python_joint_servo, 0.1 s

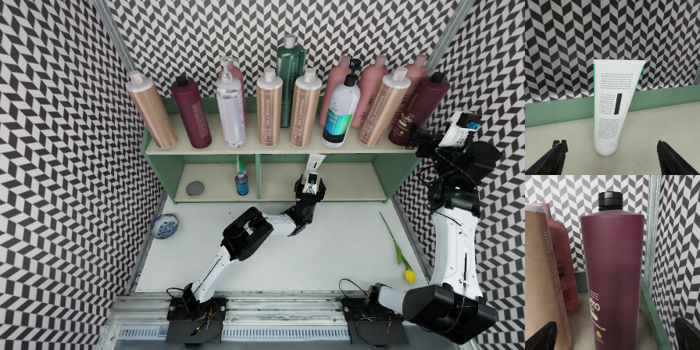R joints -25 71 78 0 -19 3, 391 -417 493, 99 -9 10, -9 -100 -1, 93. L joints -53 136 88 50 -39 1, 456 -132 169, 97 -25 1, -25 -97 2, 77. Camera -110 65 899, 63 1 -78, 0 -100 -1
right.servo_j([-0.439, 1.238, 1.369, -0.001, -0.339, 0.050])
right.gripper.move(0.093)
left.servo_j([-0.930, 2.373, 1.534, 0.878, -0.675, 0.013])
left.gripper.move(0.077)

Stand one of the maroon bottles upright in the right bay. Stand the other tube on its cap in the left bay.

right.servo_j([-0.436, 1.282, 1.429, -0.006, -0.341, 0.061])
right.gripper.move(0.094)
left.servo_j([-0.910, 2.407, 1.592, 0.843, -0.654, 0.030])
left.gripper.move(0.076)
